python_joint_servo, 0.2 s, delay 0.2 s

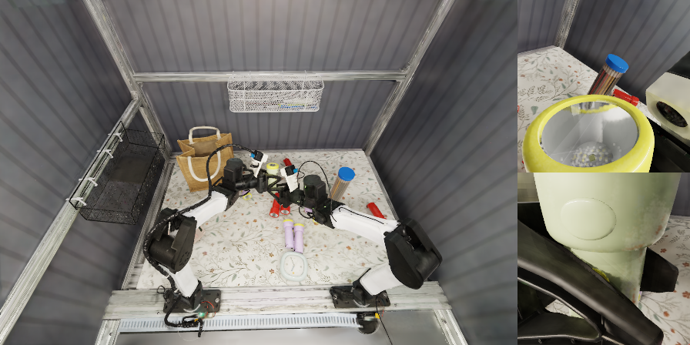R joints 32 88 49 20 -21 16, 350 -5 208, 54 78 -30, 68 -62 -38, 35. L joints -26 99 64 22 46 -18, 382 -15 242, 29 -94 -17, -82 -33 46, 34. Camera -120 57 903, 62 -1 -78, -2 -100 -1
right.servo_j([0.564, 1.528, 0.859, 0.342, -0.360, 0.275])
right.gripper.move(0.035)
left.servo_j([-0.451, 1.737, 1.112, 0.380, 0.807, -0.308])
left.gripper.move(0.034)

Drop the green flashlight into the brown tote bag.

right.servo_j([0.564, 1.528, 0.859, 0.343, -0.360, 0.272])
right.gripper.move(0.058)
left.servo_j([-0.440, 1.735, 1.113, 0.389, 0.824, -0.312])
left.gripper.move(0.000)
